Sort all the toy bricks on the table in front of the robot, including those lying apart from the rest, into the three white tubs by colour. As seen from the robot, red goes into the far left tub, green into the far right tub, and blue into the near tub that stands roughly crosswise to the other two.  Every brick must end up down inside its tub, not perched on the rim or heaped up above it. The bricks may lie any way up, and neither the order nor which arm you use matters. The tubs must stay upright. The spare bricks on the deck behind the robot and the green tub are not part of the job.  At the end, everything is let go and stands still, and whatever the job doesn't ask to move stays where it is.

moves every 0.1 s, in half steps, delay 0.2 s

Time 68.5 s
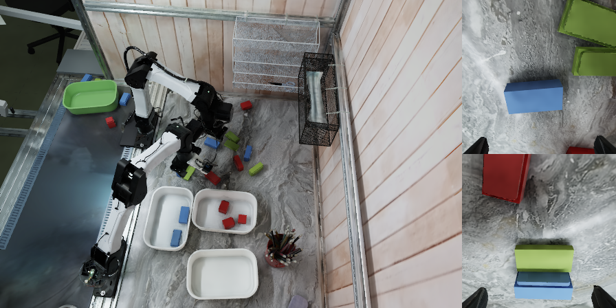C560 R457795404500600502452502412088 L480792439505600496587494452088

R490506494493502504500 L488516512507492510500
R489504492493502504500 L487516513507494510500
R489504492493500504500 L487518513507494510500
R489504492495500503500 L486518512507494510500
R490504494495500503500 L486514512506494508500
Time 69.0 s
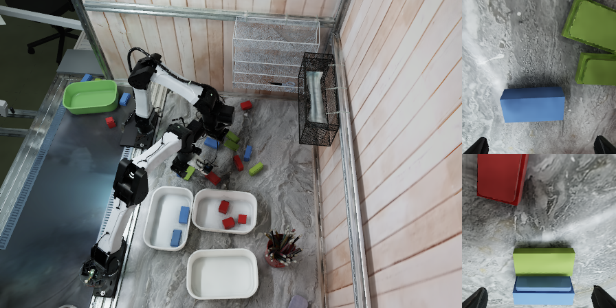C560 R457796404500600501452501412088 L481795439503600497589496454088

R490504494 L484508512506496508500
R493504495 L484504512505496506500
R495502498 L484504512505496506500
L484504512506496508500
L486502512505496506500
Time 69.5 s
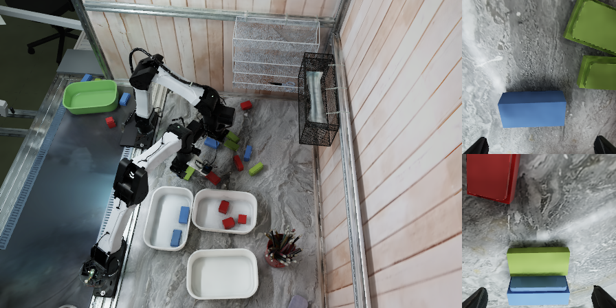C560 R456797403498600499452498413088 L481796439502600498589497454088

L488500508504496507500
L490500507503498505500
L493500504
hold
hold
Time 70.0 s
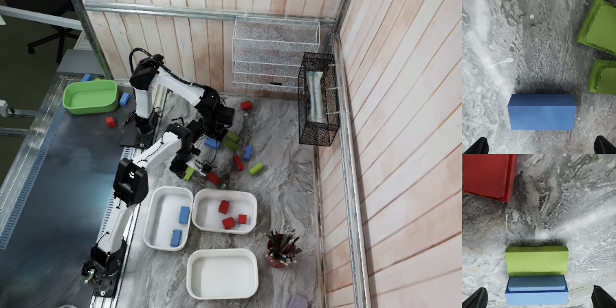C560 R455797403498600498452498412088 L479797440499600500590501456088

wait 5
L504498498
hold
hold
R504508503 L505498497
R507516505500496500500 L504498496
R507530505 L504512496
R504536504 L501524497
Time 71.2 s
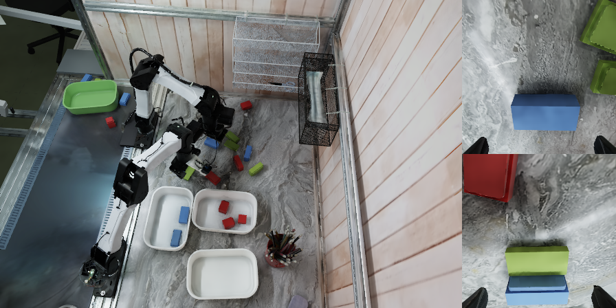C560 R455797404498600498452498412088 L479797441498600500590502456088

R503536501 L502532499
R501530497 L499528498
R500528496 L497528499
R500526496 L497526499
R499530494 L497528499
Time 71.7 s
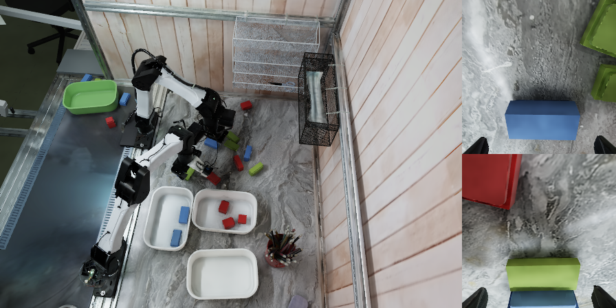C560 R456802405499600499452498412088 L479799440498600501590502456088

R499528494 L497528499
R499528494 L497526499
R499530494 L497526499
R498526492 L496522500
R498520492 L496518500
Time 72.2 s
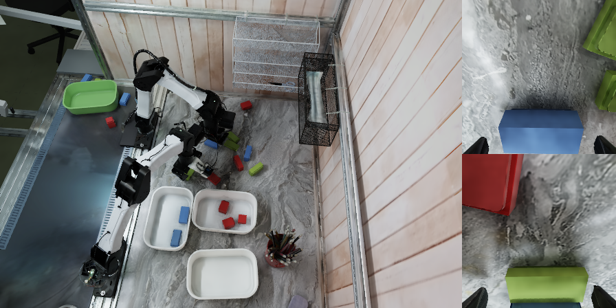C560 R456805405499600500452499412088 L480803440499600500590501456088

R498514492 L496512500
R498512492 L496510500
R497512490 L494510501
R498510492 L496508500
R499506494 L497506499
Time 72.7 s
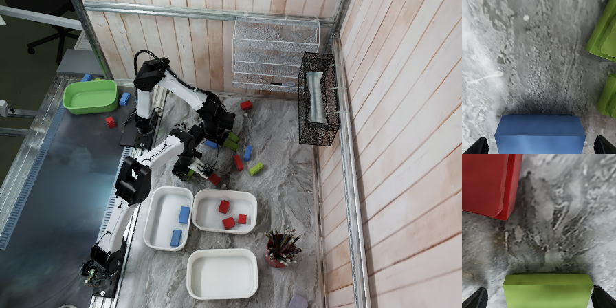C560 R456807405499600499452499412088 L480804440499600500590501456088

hold
hold
hold
hold
R500500500500500500460 L498500501500498500460
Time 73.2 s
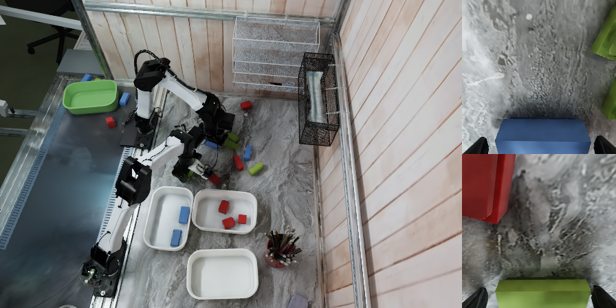C560 R456808404498600499453498412088 L479805440499600500590501456088

R499500498500500500460 L498500501500498500460
R499500498500500500479 L500500500500498500480
R497500499500500500486 L500498500500500500487
R497500499498500501486 L500498500500500500487
R499500498498500501486 L500498500500500500487
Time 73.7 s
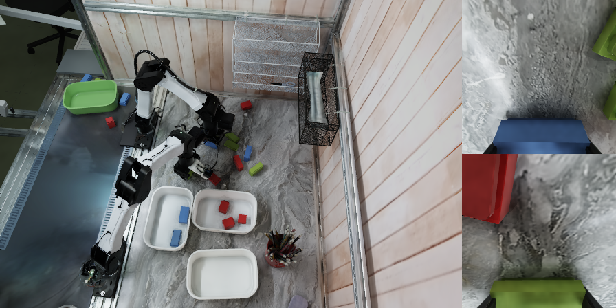C560 R456808405498600499453498412062 L479805440499600500590501457062

R501470497504500496490 L500484500498500496490
R501440497512500492490 L500468500498500492490
R501426497514500488490 L500462500498500492490
R509394496522498485490 L496430491495504485490
R519368497530494479490 L492406484494508479490
R524366486529490477490 L483398470493516477490
R530374476527490478490 L477402458494524479490
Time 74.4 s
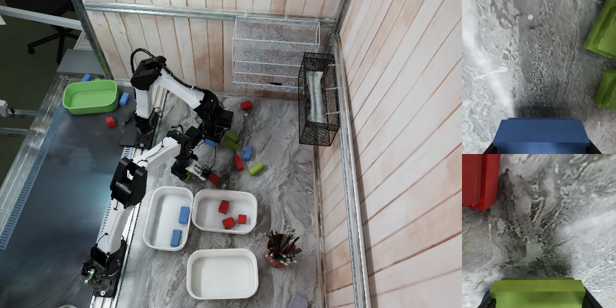C560 R454802401500600501454501411062 L479800440503600499590496457062

R533398463522488478490 L468422449495528485490
R534416452517488480490 L465434444496528488490
R534430443513488480490 L466440436495530489490
R539434443513486480490 L468440431494530487490
R539442438510486479490 L469444428494528487490
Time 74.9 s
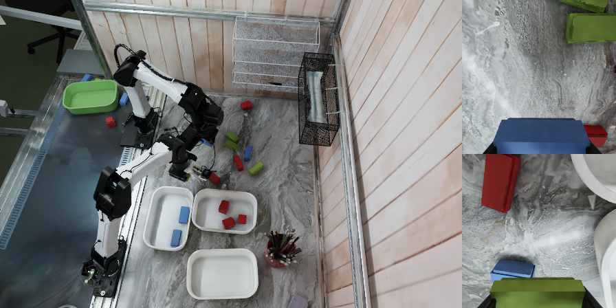C560 R458785392508599511459513410062 L474786431513599495582486445063

R540448436510486479490 L469446424492528488490
R541456435506486481490 L469452424493526490490
R541462435505484482490 L469456424491526491490
R542466437505484482490 L468460422492524493490
R540468433503484483490 L465464421492524493490
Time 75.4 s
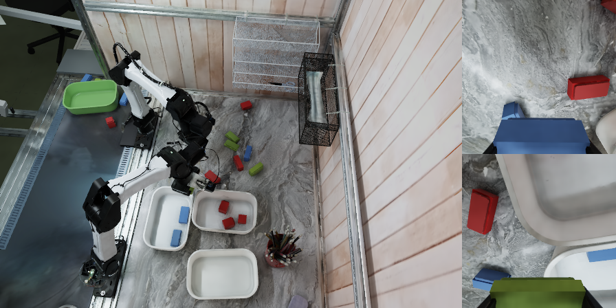C560 R463781375512599511464515408062 L465781416514599490569483429063

R540466433502484481490 L466468418493524495490
R543466434502482481490 L467476420494524496490
R540466433502482481490 L467482420496524497490
R542468432500482482490 L466484418496524497490
R542468432500482482490 L465482417496524497490
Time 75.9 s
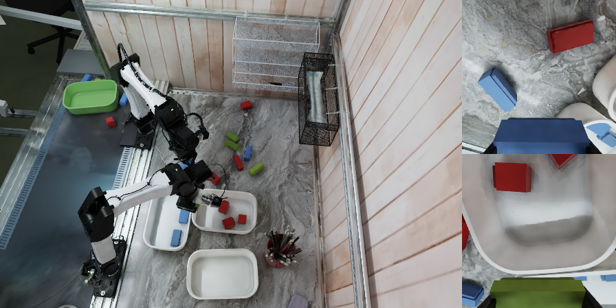C560 R468780358514599509470513405062 L457778401513598485555481418063

R542468432498482483490 L466482418496524497490
R541470430498482483490 L466482418496524497490
R541470429496482484490 L466484418496524497490
R541470429496482484490 L465484419496524497490
R541470429496482484490 L465484419496526497490
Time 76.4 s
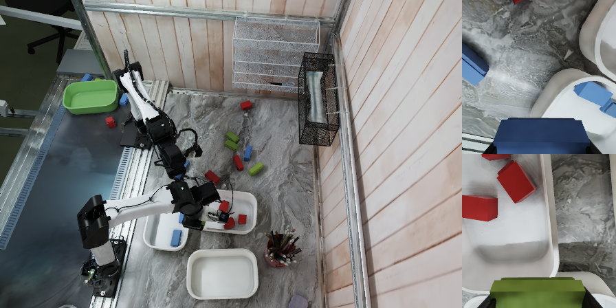C560 R474780341516599506477510403062 L448778385509598484539481410063

R540470427495482485490 L463484420496526497490
R540470427495482485490 L462486418496526497490
R542470428495482485490 L463494420499528498490
R544470427495482485490 L462504423502530499490
R549474427493482486490 L466524432508532498490
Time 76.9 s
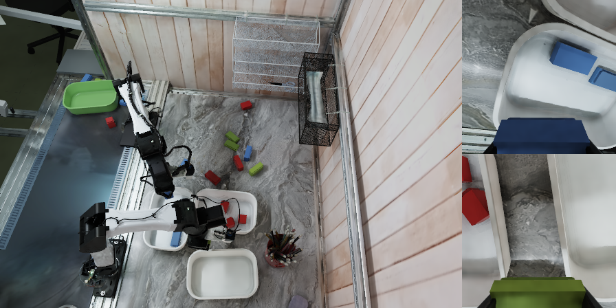C560 R479780324516599502483505402062 L440778370507598483525481405063

R552476425494482487490 L469540442512532501490
R552484430493482490490 L472548449513532500490
R544510440495482498490 L482550464514530502490
R537534453496482504490 L488548475513530500490
R535546463497482508490 L492544484513528500490
